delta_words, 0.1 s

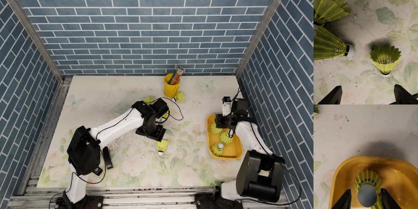R 333 821 472, -4 84 54, 100 3 3, 43. L -13 821 384, 12 99 5, 92 -9 -39, 75. Camera 926, 1 82 57, 100 -1 0

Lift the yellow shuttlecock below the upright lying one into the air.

R left 4 up 32 near 5 tipaway 0 open 1 L right 15 down 7 near 11 tipnear 4 ccw 4 close 1
